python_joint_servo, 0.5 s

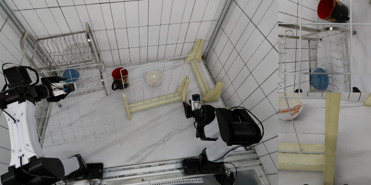R joints -5 96 9 66 -18 -6, 342 -283 60, 91 23 -34, 25 -97 0, 38. L joints 24 73 83 -62 38 104, 319 331 314, 69 -38 -62, -70 -10 -71, 52. Camera -100 0 864, 55 0 -83, -4 -100 -3
right.servo_j([-0.087, 1.679, 0.159, 1.158, -0.319, -0.100])
right.gripper.move(0.038)
left.servo_j([0.412, 1.279, 1.456, -1.085, 0.667, 1.814])
left.gripper.move(0.052)

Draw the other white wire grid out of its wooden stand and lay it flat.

right.servo_j([-0.101, 1.640, 0.133, 1.110, -0.319, -0.113])
left.servo_j([0.337, 1.338, 1.296, -1.055, 0.611, 1.802])
left.gripper.move(0.012)
